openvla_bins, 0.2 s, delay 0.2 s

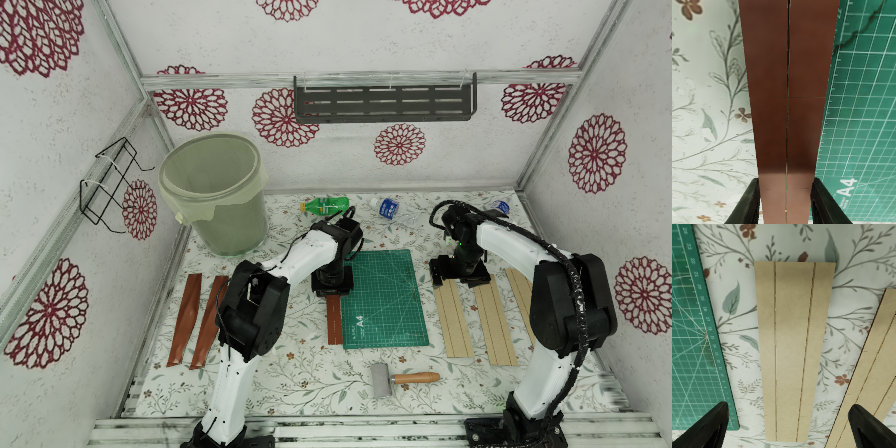R 306 156 905, 2 64 77, 100 -3 0, 88. L -9 189 918, 1 66 75, 100 -5 3, 35. Camera 878, -2 -64 -77

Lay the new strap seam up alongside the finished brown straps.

128 128 128 128 128 128 240 110 130 126 127 128 128 80
